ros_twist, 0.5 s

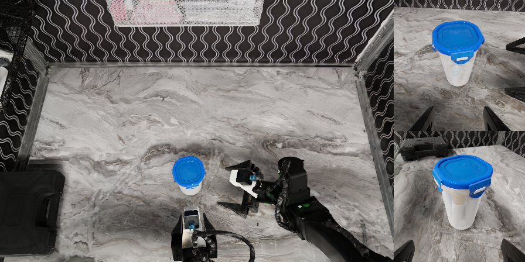R 278 -84 113, 22 91 -35, 97 -24 -1, 93. L 186 3 140, 87 7 -49, 9 -100 1, 54. Camera 79 -23 911, 41 2 -91, 1 -100 -2

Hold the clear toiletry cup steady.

right_twist: {linear: {x: -0.001, y: 0.001, z: 0.000}, angular: {x: 0.00, y: 0.00, z: 0.00}}
right_gripper: {position: 0.093}
left_twist: {linear: {x: -0.001, y: -0.001, z: 0.000}, angular: {x: 0.00, y: 0.00, z: 0.00}}
left_gripper: {position: 0.054}
